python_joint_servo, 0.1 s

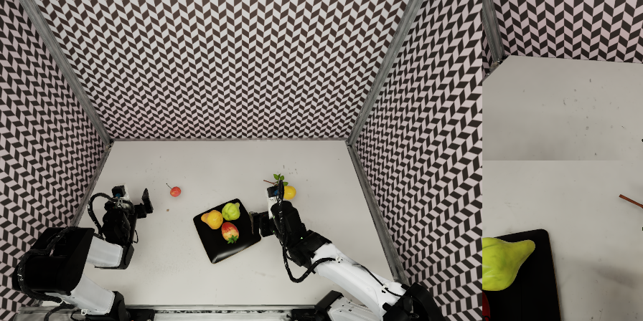R joints 34 63 31 -2 9 15, 291 -134 132, 75 33 -57, 31 -94 -13, 92. L joints -1 91 13 71 -10 -1, 373 329 115, 98 16 -14, 16 -99 0, 92. Camera -112 -58 886, 64 0 -77, 0 -100 0
right.servo_j([0.597, 1.093, 0.535, -0.039, 0.148, 0.255])
right.gripper.move(0.092)
left.servo_j([-0.016, 1.593, 0.229, 1.239, -0.182, -0.021])
left.gripper.move(0.092)

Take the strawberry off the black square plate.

right.servo_j([0.729, 1.177, 0.680, -0.275, 0.206, 0.345])
